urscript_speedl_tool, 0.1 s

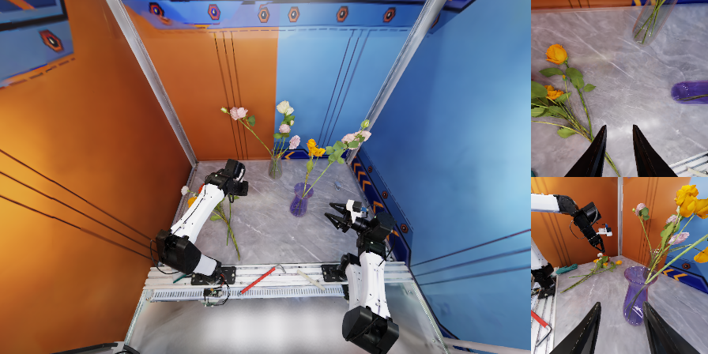R 272 626 336, -83 1 56, 56 -1 83, 55. L -119 658 466, 19 86 47, 98 -12 -17, 34. Camera 878, -1 77 64, 100 1 0

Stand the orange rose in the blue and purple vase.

speedl(in_tool([0.000, 0.000, 0.000, 0.00, 0.00, 0.00]), a=5) # right
rq_move(103) # right
speedl(in_tool([-0.010, -0.129, 0.053, 0.25, -0.52, -0.40]), a=5) # left
rq_move(169) # left
